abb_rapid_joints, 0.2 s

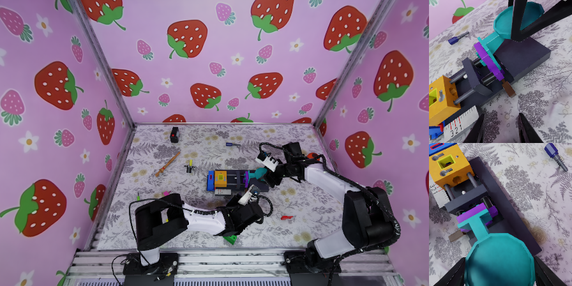R joints 12 88 54 -27 -27 -39, 335 -161 104, 33 53 -78, 84 -54 -1, 72. L joints -72 104 52 6 -43 -12, 234 -60 81, 79 -28 -54, -51 -80 -32, 36. Camera -123 66 883, 64 0 -77, -1 -100 0
T_ROB_R: MoveAbsJ [11.8,88.0,54.1,-27.0,-26.5,-38.7], vmax, fine, tool0;
T_ROB_R: g_MoveTo 71.8;
T_ROB_L: MoveAbsJ [-72.3,104.3,52.1,5.8,-42.5,-12.3], vmax, fine, tool0;
T_ROB_L: g_MoveTo 35.9;

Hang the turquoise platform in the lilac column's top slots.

T_ROB_R: MoveAbsJ [11.8,88.7,53.0,-25.5,-27.1,-39.1], vmax, fine, tool0;
T_ROB_R: g_MoveTo 30.5;
T_ROB_L: g_MoveTo 36.3;
